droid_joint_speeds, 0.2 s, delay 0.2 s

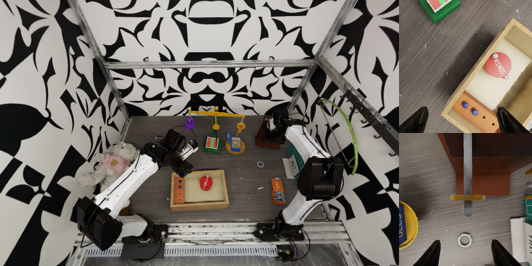R joints -1 101 87 -52 3 8, 420 -323 160, 39 -7 -92, -18 -98 0, 57. L joints -30 76 70 -58 7 18, 250 127 202, 28 -34 -90, -77 -63 0, 78. Camera -123 63 903, 62 -1 -78, -1 -100 0

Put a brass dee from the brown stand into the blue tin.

[0.00, -0.01, -0.03, 0.02, -0.02, 0.02, 0.35, 0.00, 0.00, 0.00, 0.00, 0.00, 0.00, 0.12]
